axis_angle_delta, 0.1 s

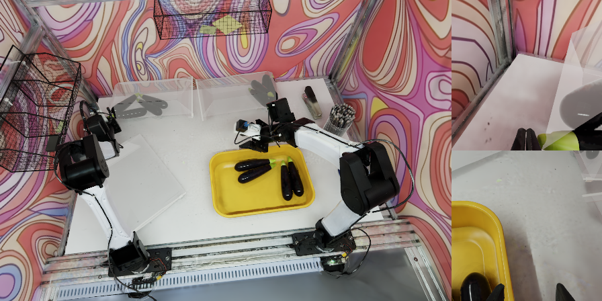R 351 -78 126, 28 72 -64, 96 -20 19, 43. L 573 483 54, 89 32 -33, 33 -94 0, 0. Camera -114 14 865, 50 -3 -86, -10 -99 -3

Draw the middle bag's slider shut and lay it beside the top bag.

right position: 4.0 3.2 0.7; rotation: 0.33 -0.22 -0.92 16.8; gripper: 4.4
left position: -0.2 0.2 0.0; rotation: 0.25 -0.43 -0.87 2.4
